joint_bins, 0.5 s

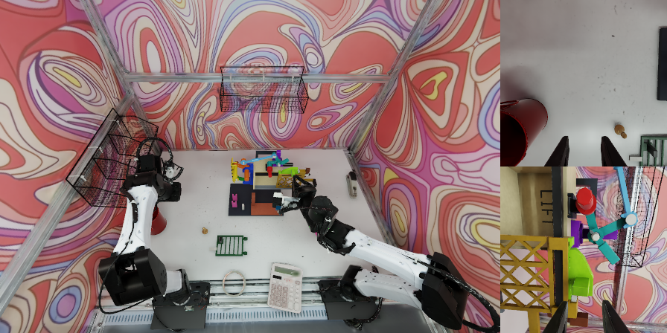R joints 44 64 33 27 31 -89, 319 -119 269, 97 21 -7, 7 2 100, 29. L joints 12 79 74 -62 7 11, 309 348 201, 40 -5 -91, -1 -100 5, 27. Camera -123 65 890, 64 -2 -77, -2 -100 1

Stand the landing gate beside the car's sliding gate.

130 125 127 126 130 128 80 128 128 128 128 128 128 77
